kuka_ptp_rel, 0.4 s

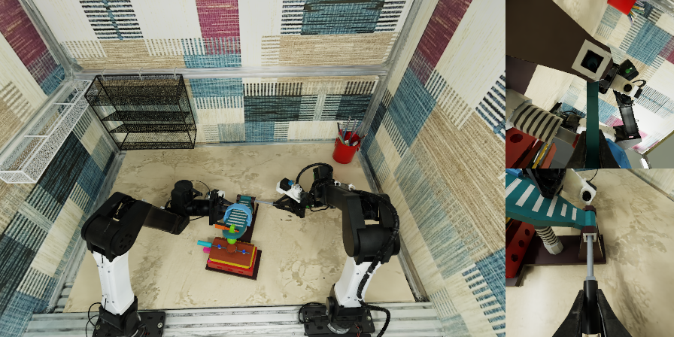R joints 1 103 57 -23 -57 -64, 355 -162 90, 19 83 -52, 97 -24 -3, 16. L joints -24 115 48 53 65 -103, 324 -6 121, 0 -99 -11, 46 -10 88, 10. Camera -122 -65 881, 63 0 -77, -3 -100 -2

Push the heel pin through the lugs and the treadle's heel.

R: PTP_REL {A1 0.92, A2 0.00, A3 -0.20, A4 1.45, A5 0.43, A6 1.29}
R: GRIP(0.0)
L: PTP_REL {A1 -0.11, A2 0.18, A3 0.20, A4 -0.22, A5 0.13, A6 -0.05}
L: GRIP(0.0)
